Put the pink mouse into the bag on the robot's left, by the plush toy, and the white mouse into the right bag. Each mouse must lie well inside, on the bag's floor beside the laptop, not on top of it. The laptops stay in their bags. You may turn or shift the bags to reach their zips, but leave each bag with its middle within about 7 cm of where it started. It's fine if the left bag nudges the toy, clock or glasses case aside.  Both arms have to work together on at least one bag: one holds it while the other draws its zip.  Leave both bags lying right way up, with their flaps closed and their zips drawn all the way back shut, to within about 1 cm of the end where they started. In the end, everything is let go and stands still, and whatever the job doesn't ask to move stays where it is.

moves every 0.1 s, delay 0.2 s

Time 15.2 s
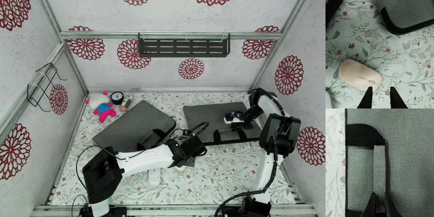C549 R593695387458590497496501600013 L524689343524588542595487473025

R487460506505540500490
R486468502503542501490
R486474503502543502490
R488477507503544502490
R490478509503545501490
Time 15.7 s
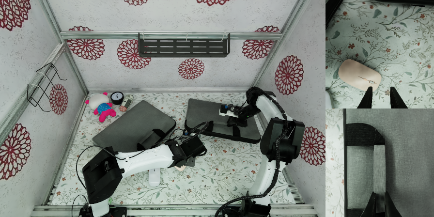C549 R585689387460591512531501595013 L524689343524588542595487473025

R492477512504545501490
R494476514504545500490
R496478515505545500490
R498478516505545499490
R500479516505545499490
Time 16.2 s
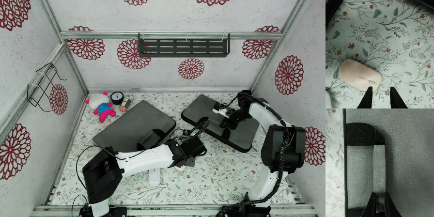C549 R577690387468592524567504574013 L524689343524588542595487473025

R501478518505545499490
R502477518506543499490
R503477517506541499490
R504475520508536500490
R504473524510531500490
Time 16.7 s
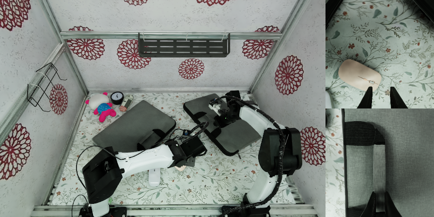C549 R570691391481593532590503544013 L524689343524588542595487473025

R503479526513525501490 L511491502502499495500
R500485528515520502490 L522483505504498490500
R496505522512514502490 L543492502504498488500
R492523515510509502490 L560505499504499488500
R493526511508506501490 L571522497502500492500
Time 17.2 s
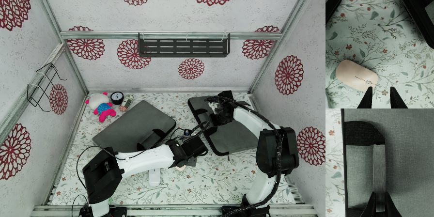C549 R569693393491593536597500525013 L529686343528586543595482473025

R497521508506504501490 L573530496501499495500
R500504510506504502490 L572526501501498496500
R501501509506504501490 L569519504501497496500
R501501509506504501490 L559512506502497495500
R501501509506504501490 L548510507501497496500
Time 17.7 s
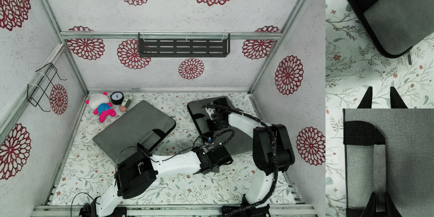C549 R567702392491593537597500525013 L560698339535584542592476470025

R501501509505504501490 L527511506
R501501509505504501490 L514512505
R501501509505504501490 L501511503501498503500
R501501509505504501490 L497508503501498503500
R501501509505504501490 L497504502
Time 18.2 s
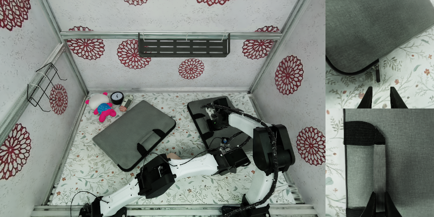C549 R567702392491592537597500525013 L575702340538582542592472471025

R501501509505504501490 L498503503
R501501509505504501490 L499502503
R501501509505504501490 L499503503
R501501509505504501490 L499503502
R501501509505504501490 L499503501
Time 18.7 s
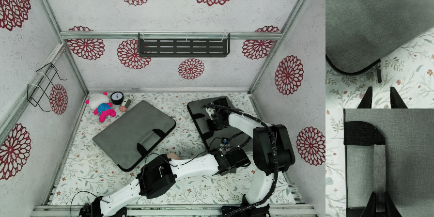C549 R567702392491592537597500524013 L574702341537582543592473471025

R501501509505504501490 L499502501
R501501509505504501490
R501501509505504501490
R501501509505504501490
R501501509505504501490
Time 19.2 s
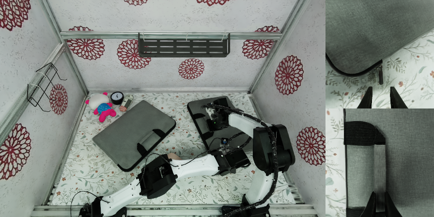C549 R567702392491592537597500524013 L574703341537582544592474472025

R501502506503503501490 L504505501500501498500
R501502502502502500490 L508511503
R500502501501501500490 L509516504
L508521504
R500501500500500500490 L506517504
L507509504
L507501503500502497500
L506499503500502497500
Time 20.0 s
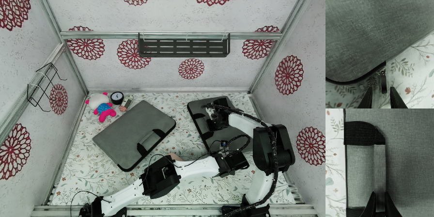C549 R567702392491592537597500524013 L575710341536583543593475472025

L505499502
L504500502
L503500502
L503500502
L502501502
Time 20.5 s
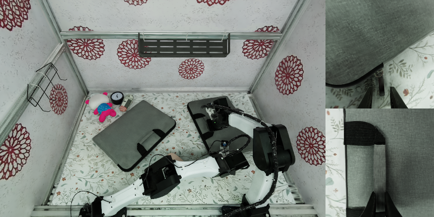C549 R567702392491592537597500524013 L576710342537582544592474472025

L501501501
L500502501499500500475
L499502501499500501475
L499502500499500501490
L499502500499500501491
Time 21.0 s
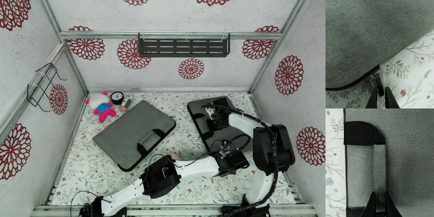C549 R567702392491592537597500524013 L577709342539582543591472470011

L500502500499499500491
L504495502501499496491
L508489503502499491491
L503484501503499488491
L496479499504499485491
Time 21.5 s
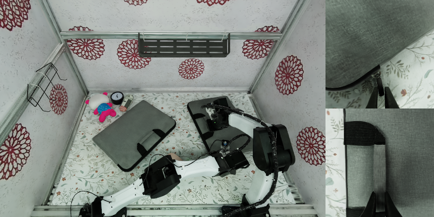C549 R567702392491592537597500524013 L577709342539581543591472470010

L486478496504500485491
L480477494503500485491
L477478498503500484491
L477479504503500482491
L474487513502499485491
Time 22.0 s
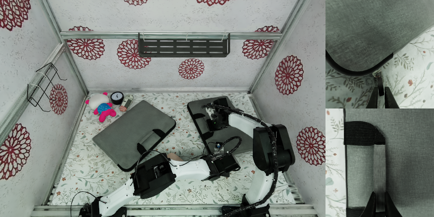C549 R567702392491592537597500524013 L567709340547576545588465466010

L471494520501499488491
L475496530500500492491
L477499538500501496491
L479499548500502499491
L479499554500502502491
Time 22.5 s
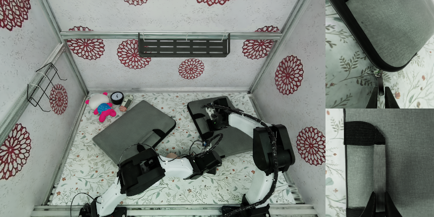C549 R567702392491592537597500524013 L558709347553572544584460464011

L480499556501504504491
L480499557501504506491
L479499556501506508491
L477499557502507510491
L476498559506510513491
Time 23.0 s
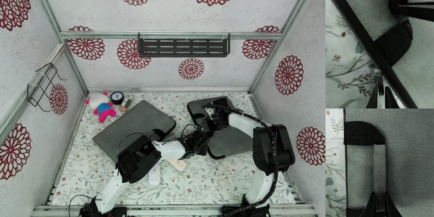C549 R567702392491592537597500524013 L550709373552574542584463461010

L475498561509512515491
L476497563515516517491
L475495566520520519491
L475494569524521519492
L476493573527521518492
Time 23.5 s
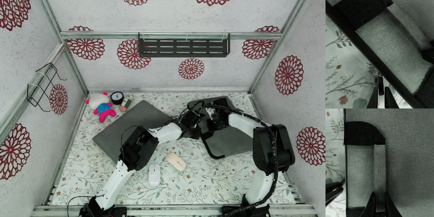C549 R567702393491592538597500524013 L545709392549578538580477445009

L476496571527519515493
L477499568526517513493
R500501498 L480501557522513510494
R500501498 L482503547517509508494
L487501535515506507494
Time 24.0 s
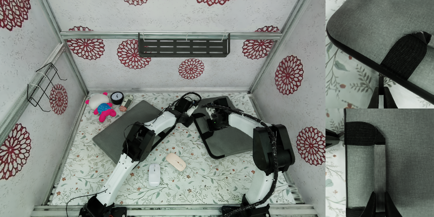C549 R567702393491592538597500524013 L539709416549575545566502425007

R500501498 L491500526513503507494
R500501498 L494501515510502507494
L497502508509502507494
L497502506508502507494
L497502506508501507494
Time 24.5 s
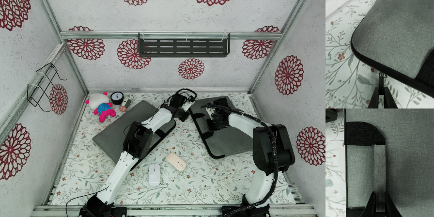C549 R567702393491592538597500524013 L536709423550572548563507423007

L497502506508501506494
L497502506508501506494
L497502506508501506518
L497502506508501506518
L498502504506500505514
L502499500
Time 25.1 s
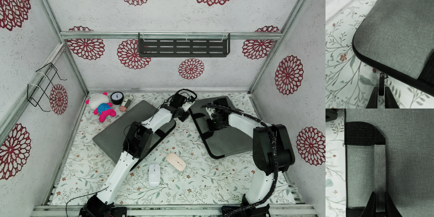C549 R567702393491592538597500524013 L535710425547572552562515423024

L504497498
L504498497498500497500
L499488491496499497500
L494477487496497497500
L482457472492491496500
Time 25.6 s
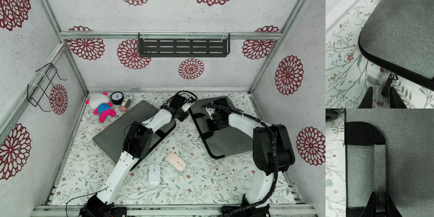C549 R567702393491592538597500524013 L533711425545572554562519424024

L472436458488487496500
R502497491496499498490 L467428445486482495540
R505492484493499497490 L469426439486479495540
R508474485493499496490 L468441430484477496536
R510457485493499494490 L467460424482477497517
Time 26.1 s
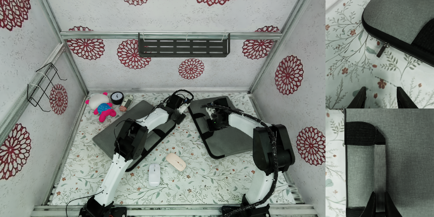C549 R567702392491592537597500524013 L522696408537579548574507433068

R514441488495499494490 L462477418481476500509
R518430492498499494490 L458483418481475501500
R523424496501499494490 L457482418483474501500
R526421501504499494490 L458480419484474501500
R526427504506499495490 L457483419485472502500
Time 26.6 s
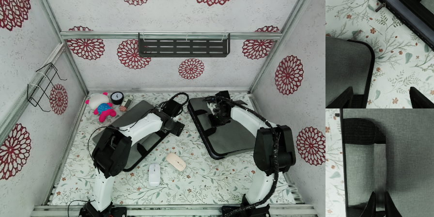C549 R569688392493595532597498525013 L510691380525589539587497451080

R526434506508500495490 L457488419485471502500
R522447507508500495490 L459496420486471503500
R519455508509501496490 L461501422486471503500
R515464508509501497490 L467508431489474503500
R512471508508501497490 L472514439491478503500
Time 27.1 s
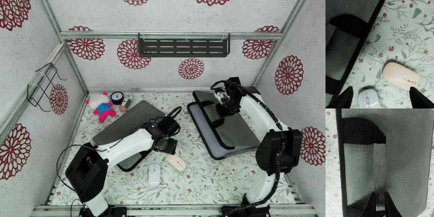C549 R575672393495595532596496526013 L497689346512595528598493480080

R510473508508501497490 L474521453493483505500
R510473508508502497490 L477524465494488505500
R510474508508502497490 L480518479497491505500
R509475508508502497490 L485511489499493503500
R508477508508502498490 L491501495500495501500
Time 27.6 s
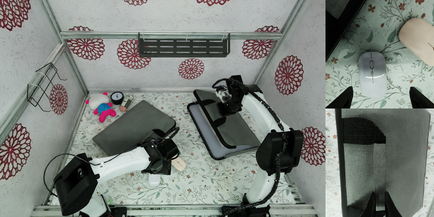C549 R576671393496594533596495526013 L489700330503598520600499493080

R506481508507501499490 L493497498501496501500
R504484507507501500490 L493495498501497501500
R503486507507501500490 L492495497500497502500
R502488507506501500490 L492495497500497502500
R501490506506501500490 L491495496500498502500
